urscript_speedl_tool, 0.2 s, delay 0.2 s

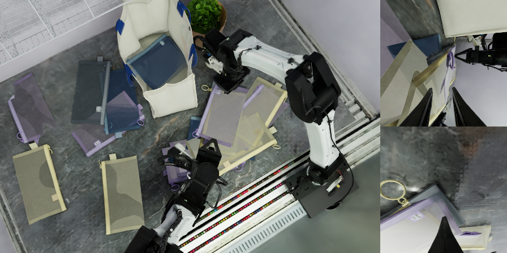R 132 988 396, 7 99 -7, 74 0 67, 0. L 65 948 187, 28 50 82, 16 -87 47, 36. Camera 1010, 0 97 26, 100 0 0

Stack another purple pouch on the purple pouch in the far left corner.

speedl(in_tool([0.000, 0.000, 0.000, -0.01, 0.00, -0.03]), a=5) # right
rq_move(255) # right
speedl(in_tool([0.000, 0.010, 0.017, 0.00, 0.00, 0.00]), a=5) # left
rq_move(158) # left
